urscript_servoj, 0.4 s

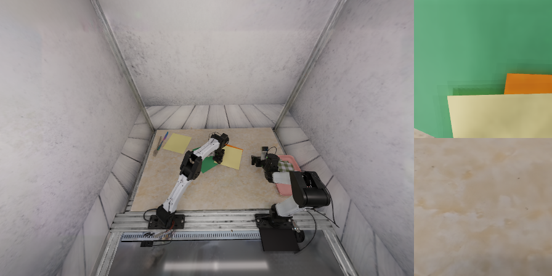R joints -1 88 26 35 -3 -1, 391 -309 74, 88 2 -48, 1 -100 -2, 93. L joints -38 146 134 -74 8 -108, 387 -24 28, -3 -14 -99, 94 -35 3, 30. Camera -139 71 880, 67 0 -75, -1 -100 -1
servoj([-0.0249, 1.5310, 0.4463, 0.6095, -0.0509, -0.0088]) # right
rq_move(0) # right
servoj([-0.6668, 2.5436, 2.3315, -1.2843, 0.1311, -1.8837]) # left
rq_move(172) # left

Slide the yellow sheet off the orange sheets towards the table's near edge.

servoj([-0.6686, 2.5625, 2.3397, -1.3076, 0.1395, -1.8993]) # left
rq_move(175) # left
